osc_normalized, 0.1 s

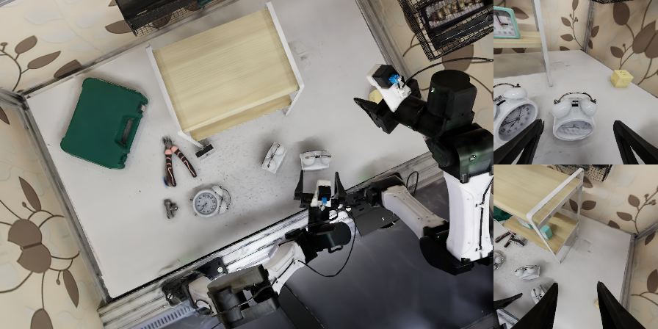R 267 -284 350, 72 26 -65, 39 -92 6, 49. L 134 -157 109, 84 -48 -26, -48 -87 8, 92. Camera 203 41 1104, 5 -3 -100, -43 -90 0

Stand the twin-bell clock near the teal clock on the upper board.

[0.000, 0.000, 0.000, 0.000, 0.000, 0.000, -0.04, 0.007, -0.008, -0.014, 0.005, -0.004, 0.003, -0.96]
